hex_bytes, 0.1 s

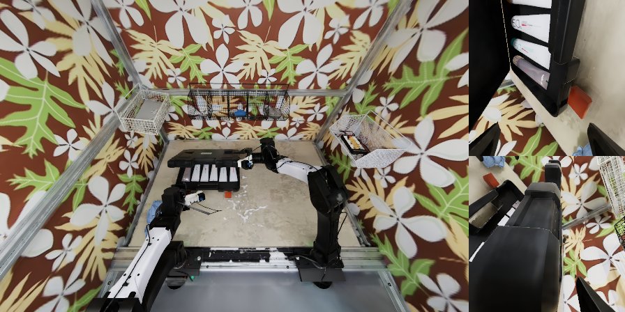R 10 620 477, -94 29 17, -12 -78 61, 59. L -259 691 318, -11 60 79, 8 80 -59, 93. Camera 797, 0 78 63, 100 0 0

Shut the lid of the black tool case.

81B75681B8417A2763624800800800800800800000
